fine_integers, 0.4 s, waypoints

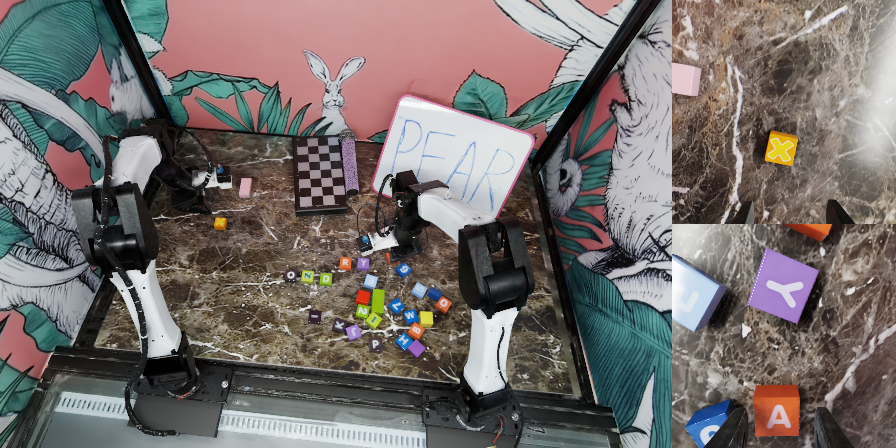R 349 -129 38, -4 20 -98, 93 37 4, 39. L 398 345 109, 8 -33 -94, -97 -26 1, 40. Camera -140 -20 920, 54 4 -84, 10 -100 2
34914,-12935,3840,-16711,-24770,-2134,3859,39815,34519,10934,23003,-17583,4037,3988

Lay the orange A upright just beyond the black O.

34847,-13113,2108,-16784,-24362,-1673,3848,39820,34533,10942,23035,-17565,4043,4036
